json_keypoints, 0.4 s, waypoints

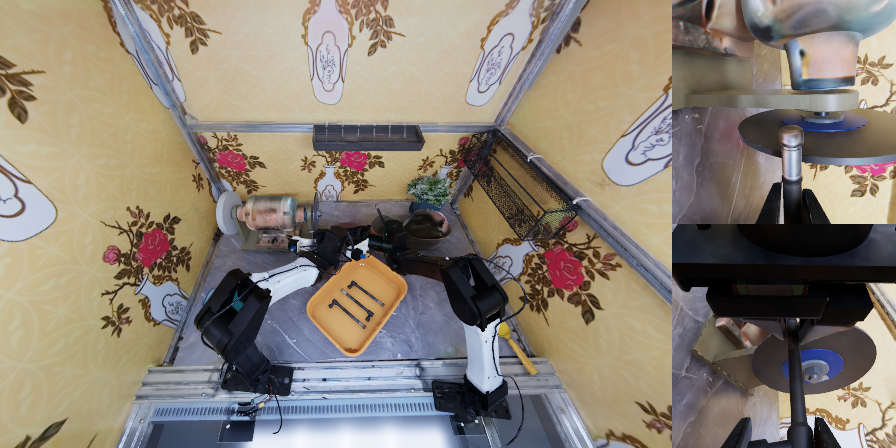R 436 78 155, 27 95 -12, 39 0 92, 36. L 435 167 166, 87 28 -41, 42 1 91, 10. Camera -45 74 796, 64 5 -77, 8 -100 0
{"right": {"points": [403.5, -36.6, 169.6, 425.2, 77.9, 129.5, 447.3, 78.0, 181.0]}, "left": {"points": [330.7, 133.6, 215.1, 441.4, 167.4, 180.1, 428.7, 167.0, 152.6]}}

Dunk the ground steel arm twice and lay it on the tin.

{"right": {"points": [407.3, -41.1, 167.8, 438.7, 72.7, 143.8, 446.5, 72.6, 162.2]}, "left": {"points": [337.9, 129.5, 211.4, 447.3, 162.3, 173.2, 439.2, 162.0, 154.9]}}
